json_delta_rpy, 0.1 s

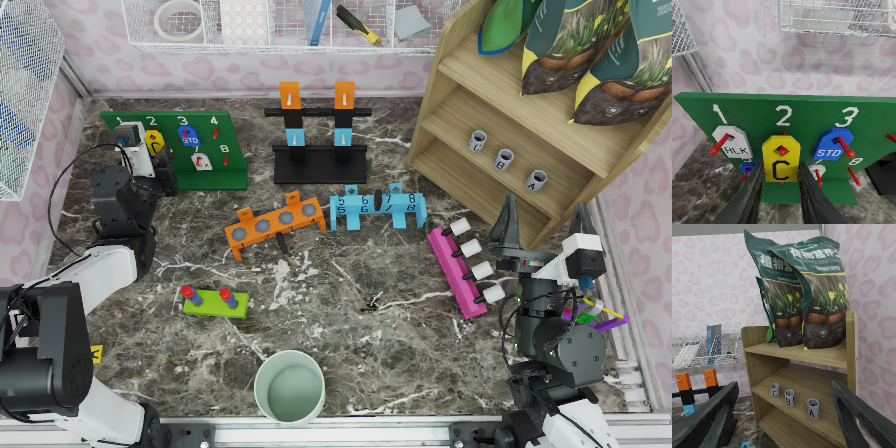R 295 -289 326, 94 -9 34, -6 -99 -11, 94. L 497 326 157, 96 2 -27, 2 -100 0, 31. Camera 21 -1 896, 40 -1 -91, 0 -100 1

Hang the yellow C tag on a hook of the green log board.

{"left": {"position": {"x": 2.1, "y": 0.3, "z": -0.7}, "grip": 0.27}}
